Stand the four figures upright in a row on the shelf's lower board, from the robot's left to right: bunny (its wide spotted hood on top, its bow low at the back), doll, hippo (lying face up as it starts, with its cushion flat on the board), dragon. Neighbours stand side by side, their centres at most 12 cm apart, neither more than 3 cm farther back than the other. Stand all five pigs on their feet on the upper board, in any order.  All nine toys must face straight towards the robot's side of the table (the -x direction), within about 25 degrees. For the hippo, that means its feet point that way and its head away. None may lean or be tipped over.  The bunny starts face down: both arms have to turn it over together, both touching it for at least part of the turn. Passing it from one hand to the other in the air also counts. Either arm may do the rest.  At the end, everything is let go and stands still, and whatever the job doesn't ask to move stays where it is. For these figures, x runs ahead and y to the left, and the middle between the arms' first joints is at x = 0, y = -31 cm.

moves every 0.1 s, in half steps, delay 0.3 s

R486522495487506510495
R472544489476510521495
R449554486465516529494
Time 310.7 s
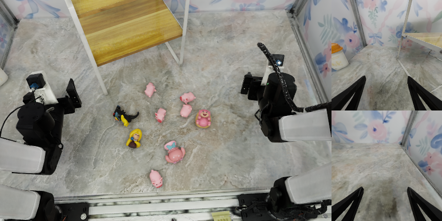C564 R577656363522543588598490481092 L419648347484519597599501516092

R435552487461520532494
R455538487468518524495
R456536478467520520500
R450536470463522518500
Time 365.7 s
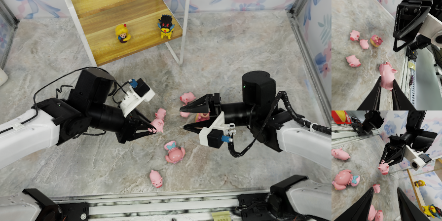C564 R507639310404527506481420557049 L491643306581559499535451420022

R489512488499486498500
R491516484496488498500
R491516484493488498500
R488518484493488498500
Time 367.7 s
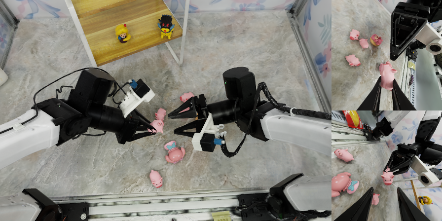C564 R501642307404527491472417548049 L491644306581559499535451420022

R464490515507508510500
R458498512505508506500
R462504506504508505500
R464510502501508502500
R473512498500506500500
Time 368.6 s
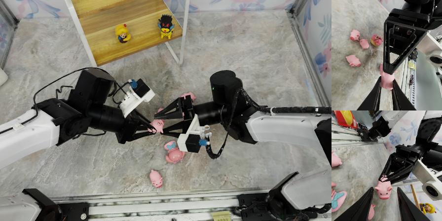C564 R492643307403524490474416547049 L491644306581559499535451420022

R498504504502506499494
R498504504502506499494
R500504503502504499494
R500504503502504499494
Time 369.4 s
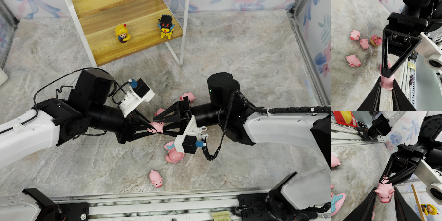C564 R491644307403525491474416548033 L491644306581559499535451420022

R498498501500500500494
R498498501503500500495
R500498500503498500495
R500498500503498500507 L500500500497502500520
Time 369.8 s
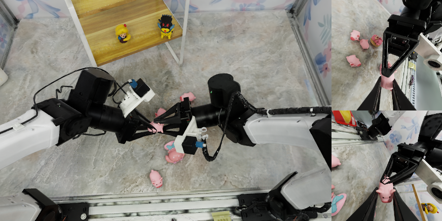C564 R491644307403524492475416548028 L491644306581559500535451420022

L500500500497500500520
L502500499497502500512
hold
hold
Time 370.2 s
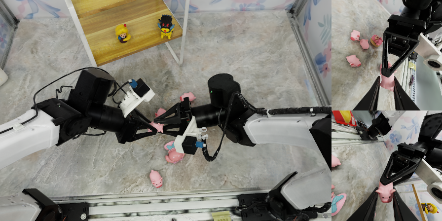C564 R491644307403524492475416548028 L491644306581559500535451420035

hold
L483494491496504501500
L469490483492506503500
L464486482495508504500
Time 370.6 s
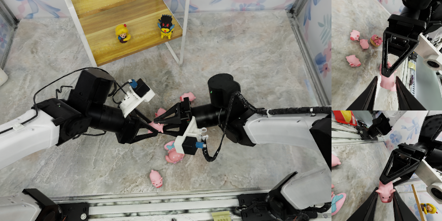C564 R491644307403524492475415547028 L491644306581559499535451420041

L470474490501506502500
L476468495506504498500
L481470502508502497500
L482472503508500497500
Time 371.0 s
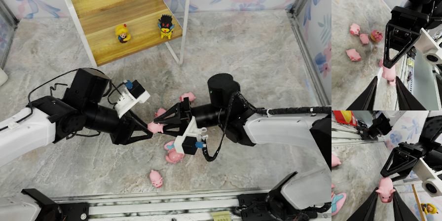C564 R491644307403525492475416547028 L487644305579561495536448423041

L486474505508500497500
L488474507508500497500
L489472508508500497500
L490474507508500497500
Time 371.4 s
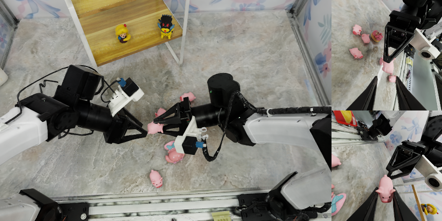C564 R491644307403524491474416547028 L484641305580560496536448422041

L494478505508502497500
L496482501508502497500
L498484501506502498500
L498484501506502498500
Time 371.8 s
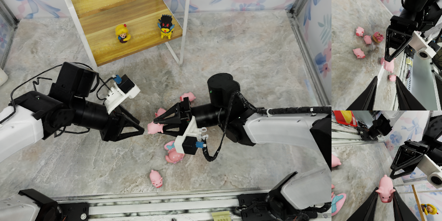C564 R491644307403524491474416547028 L482639306580560498536449422041

L500486503506502498500
L500486503506502498500
L500486503506502498500
L500490503
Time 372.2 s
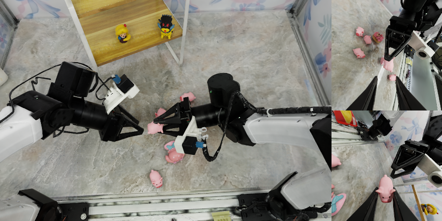C564 R491644307403524491474416547028 L482639306580560498536449422041

L500496500
hold
hold
hold
